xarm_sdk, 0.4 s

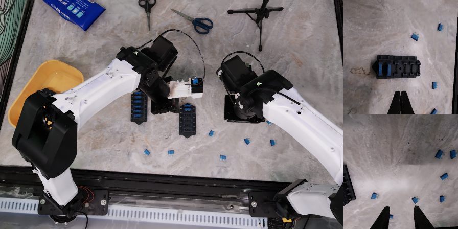R 241 -171 99, 15 -6 -99, -7 -100 5, 31. L 261 6 82, -19 -44 -88, -97 -3 23, 0. Camera -2 -5 845, 31 3 -95, 1 -100 -3
right.set_servo_cartesian([241.5, -171.1, 98.7, 177.3, -8.8, -3.8])
right.set_gripper_position(298)
left.set_servo_cartesian([260.6, 6.3, 81.5, 165.2, -25.2, -81.6])
left.set_gripper_position(0)

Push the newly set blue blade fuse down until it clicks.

right.set_servo_cartesian([242.3, -173.8, 107.5, 177.7, 1.1, -2.0])
right.set_gripper_position(268)
left.set_servo_cartesian([227.4, 15.9, 91.8, 190.5, -17.0, -91.6])
left.set_gripper_position(3)
